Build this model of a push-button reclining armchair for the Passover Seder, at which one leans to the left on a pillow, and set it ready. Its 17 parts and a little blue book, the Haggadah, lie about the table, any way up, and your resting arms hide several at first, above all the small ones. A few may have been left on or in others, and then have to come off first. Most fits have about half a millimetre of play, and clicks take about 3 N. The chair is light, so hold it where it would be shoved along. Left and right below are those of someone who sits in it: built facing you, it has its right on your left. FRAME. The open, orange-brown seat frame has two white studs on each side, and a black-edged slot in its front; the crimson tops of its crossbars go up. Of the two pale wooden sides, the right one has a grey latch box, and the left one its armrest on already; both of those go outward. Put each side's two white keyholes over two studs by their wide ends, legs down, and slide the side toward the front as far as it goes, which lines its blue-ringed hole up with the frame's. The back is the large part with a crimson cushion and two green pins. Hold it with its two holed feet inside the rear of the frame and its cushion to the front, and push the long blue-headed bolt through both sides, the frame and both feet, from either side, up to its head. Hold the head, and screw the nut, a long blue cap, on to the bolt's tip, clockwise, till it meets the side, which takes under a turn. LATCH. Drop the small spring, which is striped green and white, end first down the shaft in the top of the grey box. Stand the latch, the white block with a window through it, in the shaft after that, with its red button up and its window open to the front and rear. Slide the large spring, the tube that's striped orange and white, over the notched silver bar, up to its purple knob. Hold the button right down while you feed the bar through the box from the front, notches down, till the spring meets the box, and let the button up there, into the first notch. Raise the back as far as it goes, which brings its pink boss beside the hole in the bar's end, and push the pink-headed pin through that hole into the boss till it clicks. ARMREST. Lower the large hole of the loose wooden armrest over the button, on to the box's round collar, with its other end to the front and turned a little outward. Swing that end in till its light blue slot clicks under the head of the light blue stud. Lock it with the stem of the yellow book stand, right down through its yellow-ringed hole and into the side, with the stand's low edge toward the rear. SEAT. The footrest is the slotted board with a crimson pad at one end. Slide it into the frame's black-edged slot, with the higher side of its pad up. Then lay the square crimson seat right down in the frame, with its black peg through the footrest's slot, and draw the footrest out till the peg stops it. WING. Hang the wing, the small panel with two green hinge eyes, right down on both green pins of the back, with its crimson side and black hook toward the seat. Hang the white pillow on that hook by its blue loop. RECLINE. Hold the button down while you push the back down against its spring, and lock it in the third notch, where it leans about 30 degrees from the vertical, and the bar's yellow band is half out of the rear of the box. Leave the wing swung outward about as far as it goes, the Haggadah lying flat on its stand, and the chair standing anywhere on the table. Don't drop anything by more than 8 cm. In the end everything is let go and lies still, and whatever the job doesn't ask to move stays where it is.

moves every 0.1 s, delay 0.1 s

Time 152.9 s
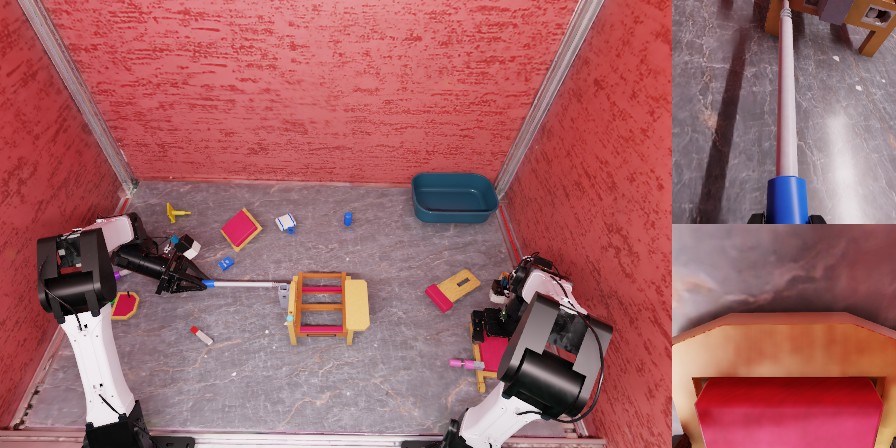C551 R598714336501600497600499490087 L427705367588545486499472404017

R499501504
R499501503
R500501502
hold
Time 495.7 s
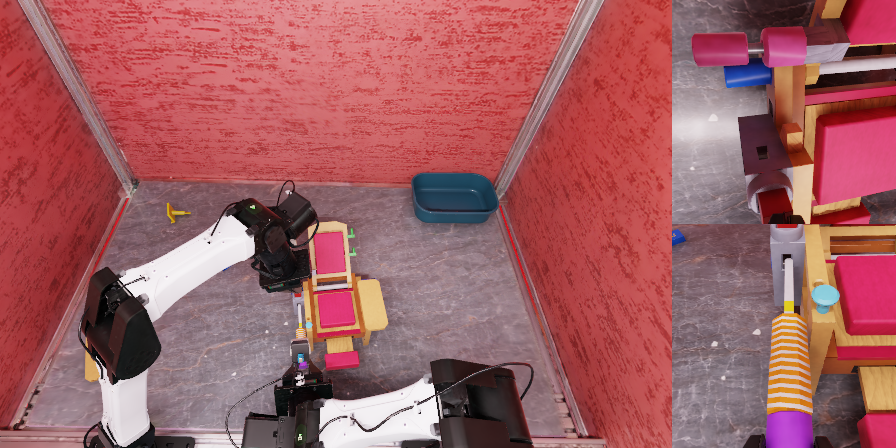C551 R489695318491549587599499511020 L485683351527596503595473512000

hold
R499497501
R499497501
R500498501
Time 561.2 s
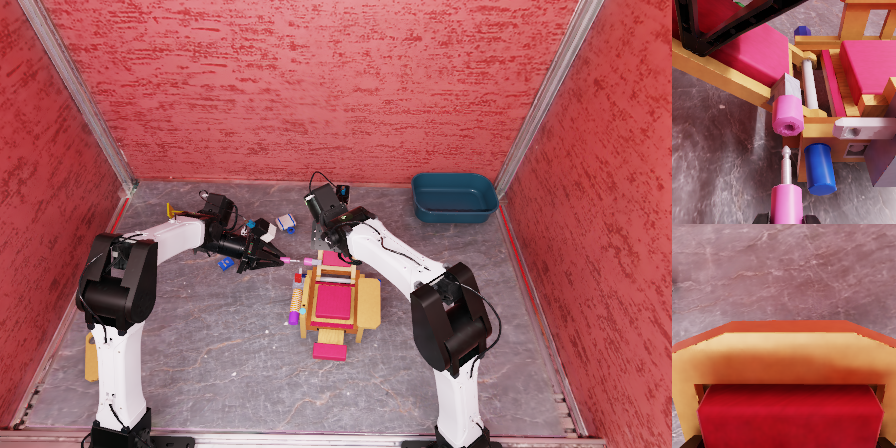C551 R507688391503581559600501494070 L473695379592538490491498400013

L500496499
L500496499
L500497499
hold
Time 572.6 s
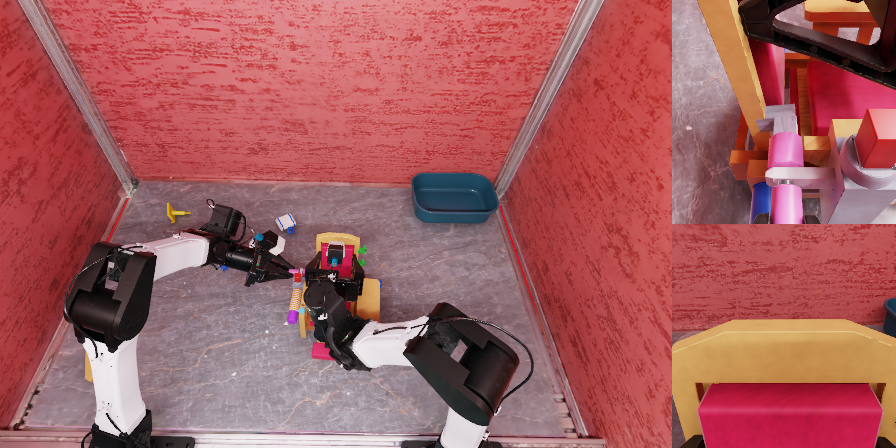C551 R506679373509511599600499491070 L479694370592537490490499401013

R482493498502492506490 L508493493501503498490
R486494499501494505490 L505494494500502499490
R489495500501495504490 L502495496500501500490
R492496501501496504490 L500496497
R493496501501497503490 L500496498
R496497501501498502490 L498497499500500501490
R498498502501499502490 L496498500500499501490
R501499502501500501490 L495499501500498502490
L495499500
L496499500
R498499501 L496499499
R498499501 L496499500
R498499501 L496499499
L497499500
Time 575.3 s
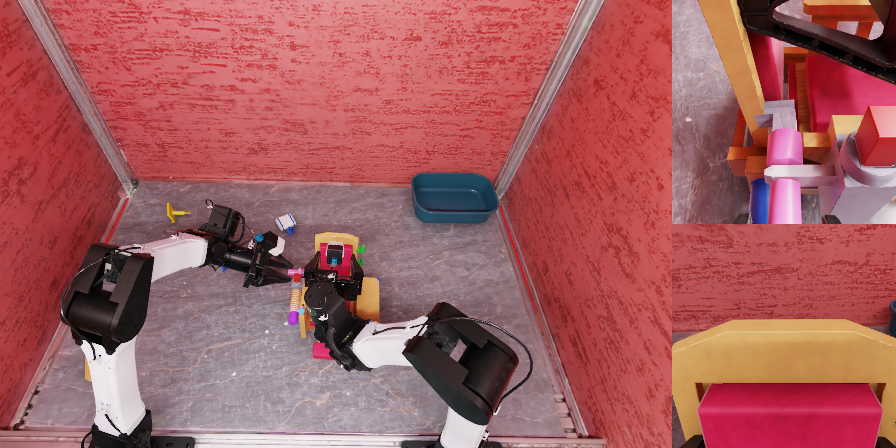C551 R505679373507510599600499493070 L478695370592539491492498400030

L502497501
L502497501
L502498500
L502498500
L501498499
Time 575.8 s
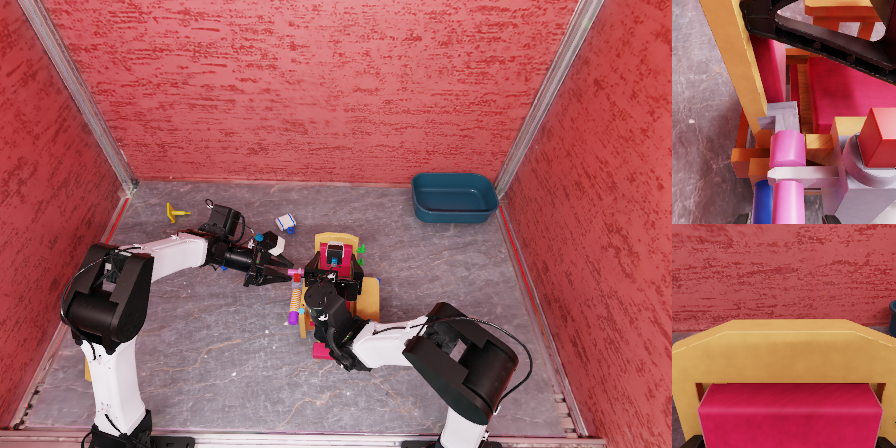C551 R505679373507510599600499493070 L478694370592539492491499400030

L501499499
hold
hold
hold
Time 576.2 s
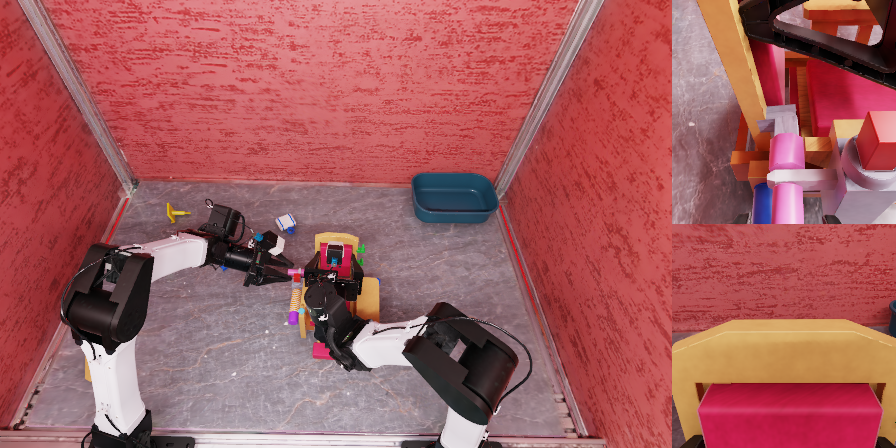C551 R505679373507510599600499493070 L478694370592538491491499400030

hold
L495498500
L490495499
L481492499
L474488501
L484476495501501500500
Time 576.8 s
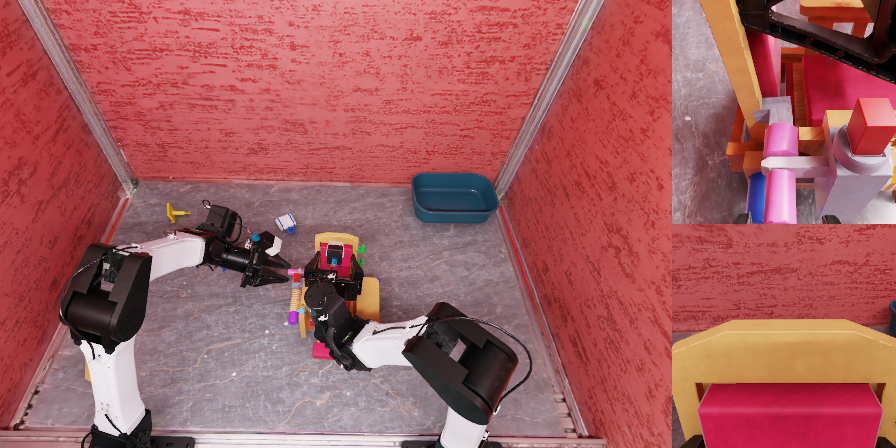C551 R505679373507510599600500493070 L475694370592538491491497400030

L497466485502502501500
L511460476502503501500
L519459473
L521472476
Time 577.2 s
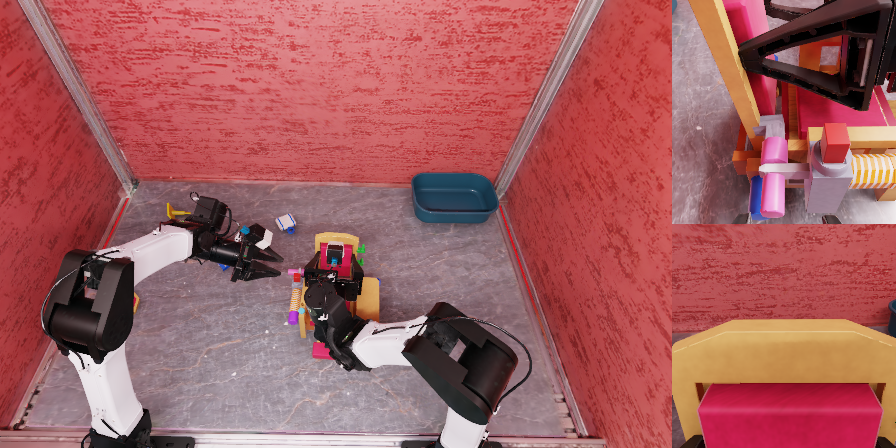C551 R505679373508510599600500492070 L474683367592538492490501400030

L519486481496499502500
L514499492496497503470
L509506498497496503470
L507507502499496503489
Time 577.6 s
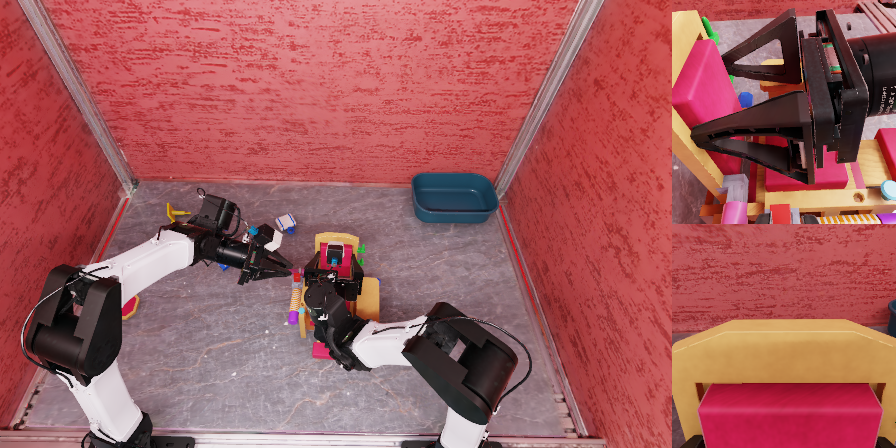C551 R505679373508510599600500492070 L480677360592536488488499401006

L505506503500497503500
L503503504501498503500
L501503503502498503500
L500503503502498503500
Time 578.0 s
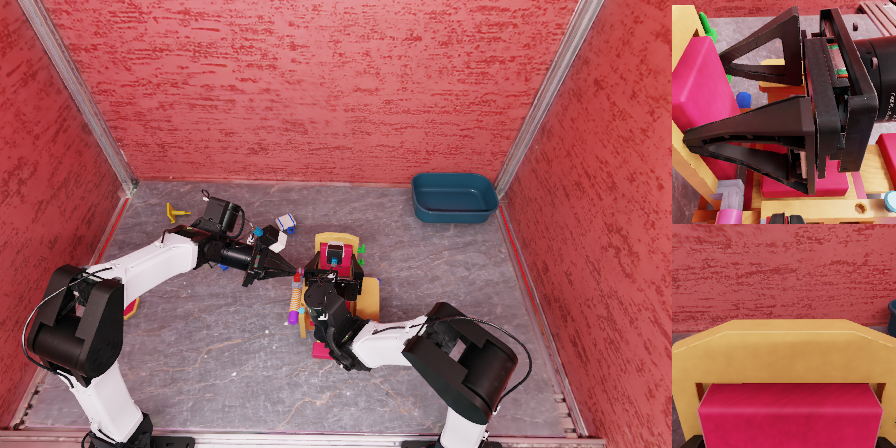C551 R505679373508510599600500492070 L482678360592537489489497401000

L500503503502498503500
L500503503502498503500
L500502502
hold
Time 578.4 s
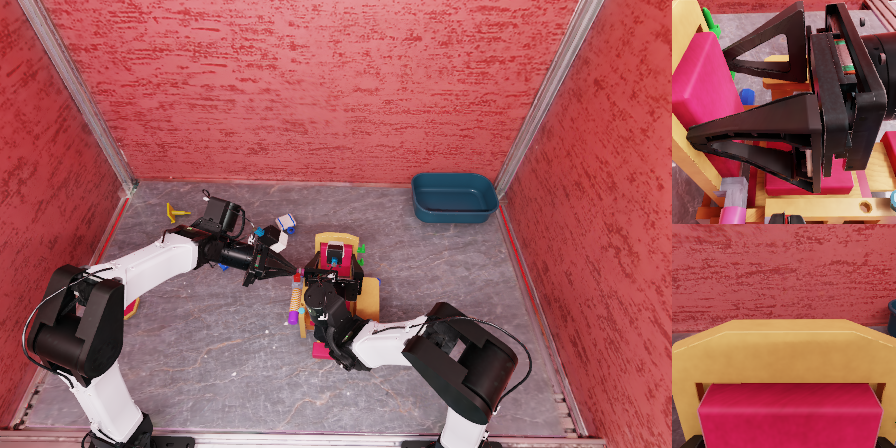C551 R505679373508510599600500492070 L482678361592538490490498401000

hold
hold
hold
hold
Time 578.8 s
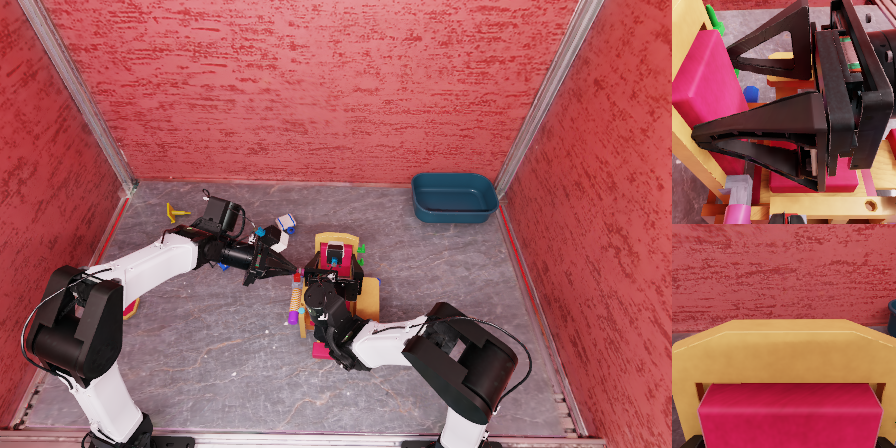C551 R505679373508510599600500492070 L482678361591540492491499400000

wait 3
L502503500
L504506501
L504508501
L502509502
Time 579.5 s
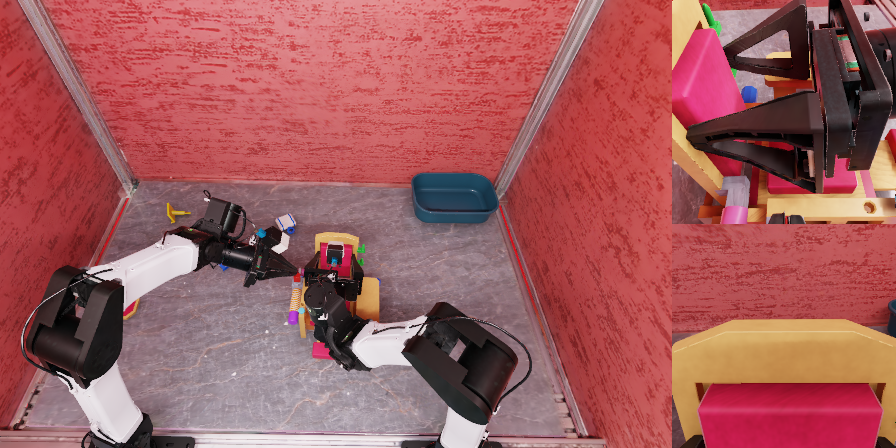C551 R505679373508510599600500492070 L482679361591539491491499400000

L501510502
L500511503
L500512503498500501500
L499513502497500501500
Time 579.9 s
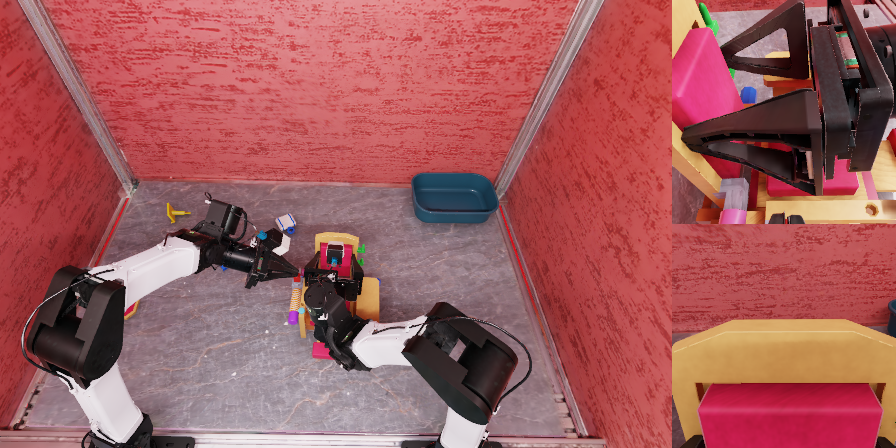C551 R505679373508510599600500492070 L483679361592539492491501400000

L499514502497499502500
L499516502496499502500
L499518502496499502500
L499518503496499502500
L499519503496499502500
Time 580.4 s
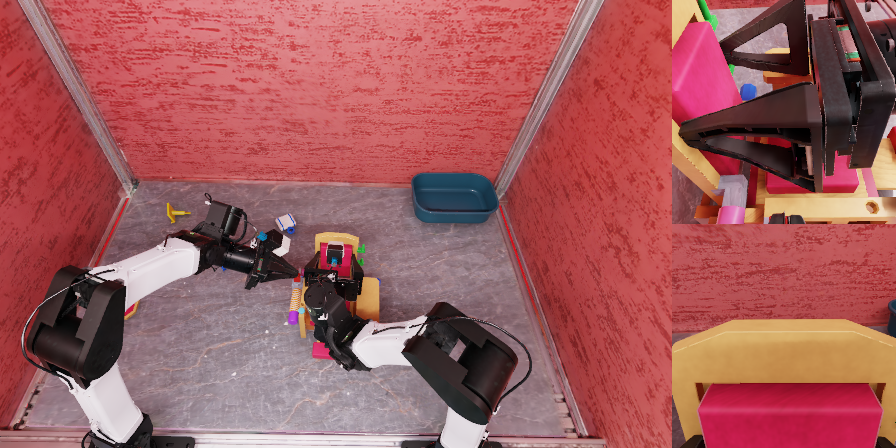C551 R505679373508510599600500492070 L483680360592539492491500400000

L499519503496499503500
L499519502495499503500
L498519502495499503500
L498519502495499503500
L499519502495499503500
L498519502495499503500
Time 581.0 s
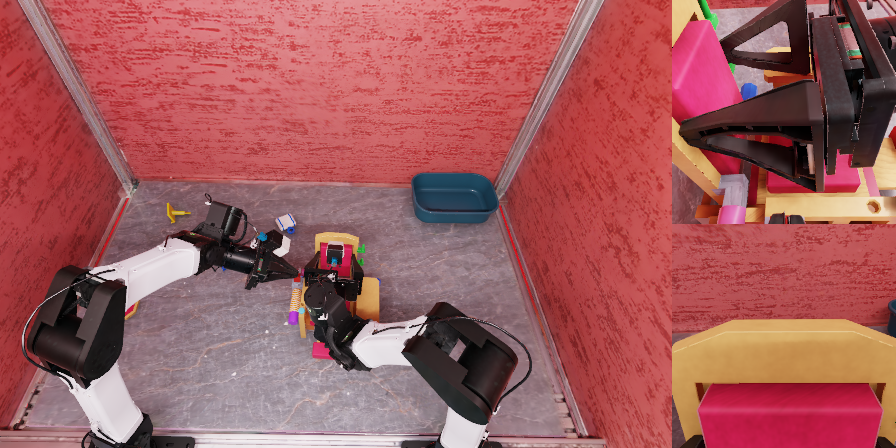C551 R505679373508510599600500492070 L483681361592539492491500400000

L498516502496499502500
L498512501497499502500
L498512501497499503500
L498512500497498504500
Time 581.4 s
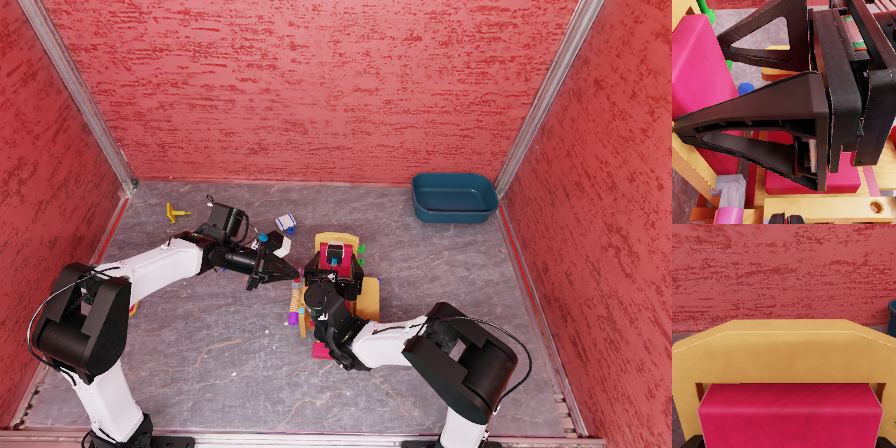C551 R505679373508510599600500492070 L483682361592538490490499401000

L497512500497498504500
L497512501497498504500
L497512501497498504500
L497511500497498504500
L497511500497498504500
L497512500497498504500
L497512500497498504500
L497512500497498504500
R500500504495500500490 L497512500497498504500
R499500508491500500490 L497511500497498504500
R499501511487499500490 L497512500497498504500
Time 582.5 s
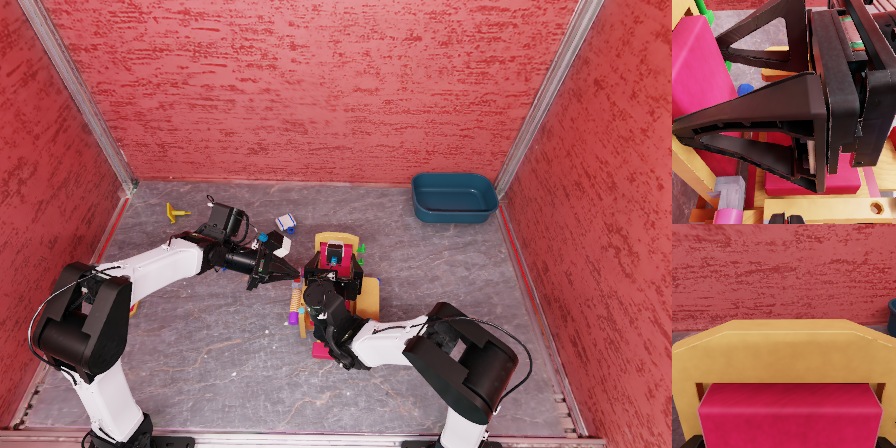C551 R505679373508511599600499492070 L483682361592538490490499401000

R500502512486499501490 L497512500497498504500
R501503512485499502490 L498512500497498504500
R501503511485499502490 L498511500497498504500
R501504510485499502490 L498511500497498504500
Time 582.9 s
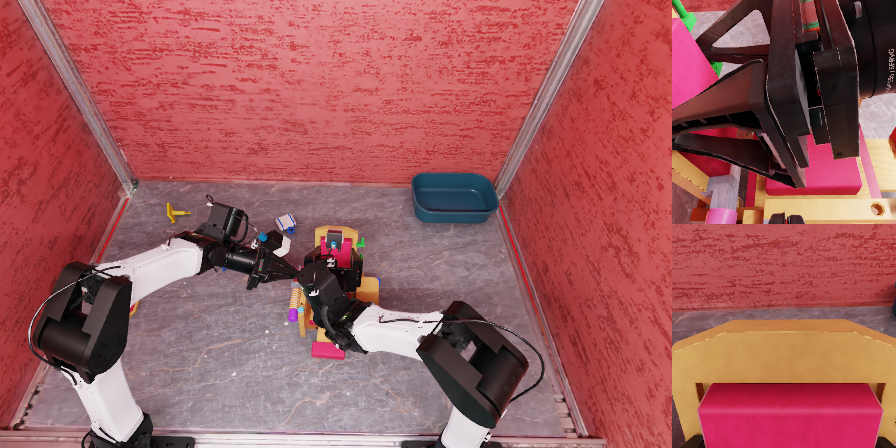C551 R505679378508525596600498492070 L483682361592538490490499401000

R501504510486499502490 L498511500497498504500
R501504509487499502490 L498511500497498504500
R501504508488500501490 L498511500497498504500
R500503505492500501490 L498511499497498504500
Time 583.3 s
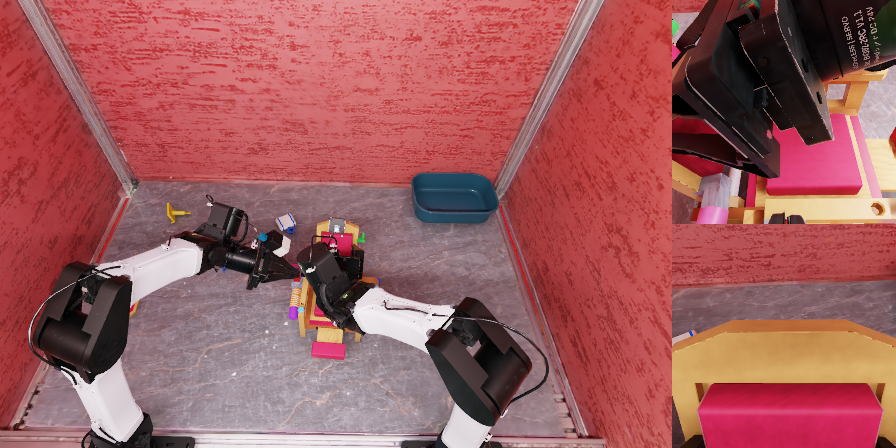C551 R505680381507539592600499493070 L483682361592538491490500401000

R500503505492500500490 L498511499497498504500
R500503505492500500490 L498511499497498504500
R500504507491500500490 L498511499497498504500
R500504507491500500490 L498511499497498504500
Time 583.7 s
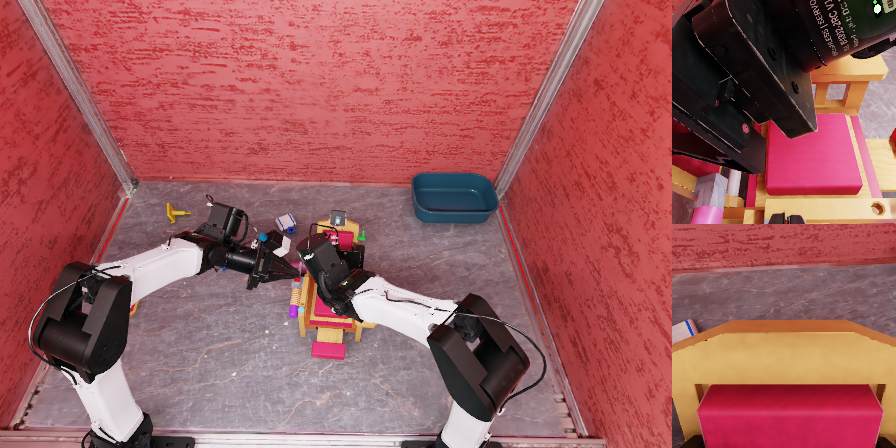C551 R506681383507547588600499493070 L483682361592538491490500401000

R499503505494500500490 L498511499497498504500
R500502503496500500490 L498511499497498504500
L498511499497498504500
L497511499497498504500
